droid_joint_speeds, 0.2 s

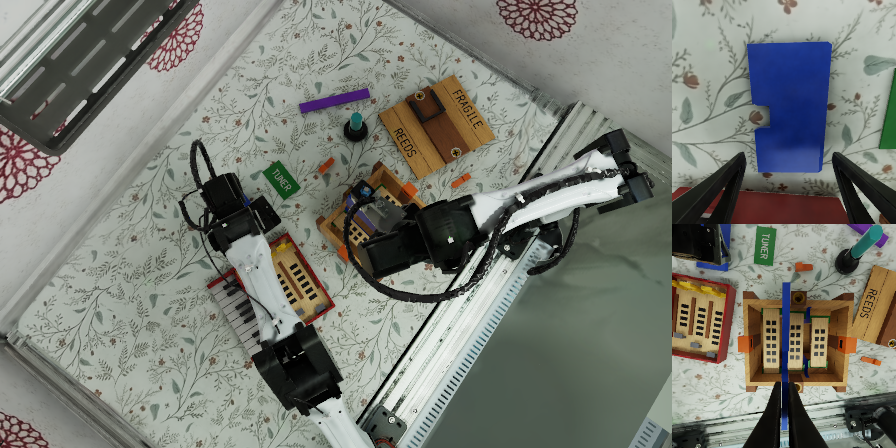R joints 55 96 87 -75 16 64, 226 -59 177, 33 -6 -94, -16 -99 1, 6. L joints -26 141 118 -54 -2 -10, 478 78 26, 23 -7 -97, -29 -96 0, 89. Camera 219 106 985, 11 -15 -98, -81 -59 0

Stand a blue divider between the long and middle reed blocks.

[0.00, -0.01, -0.07, 0.06, 0.00, 0.00, 1.00, 0.00, 0.04, -0.03, 0.07, 0.00, 0.00, 0.04]
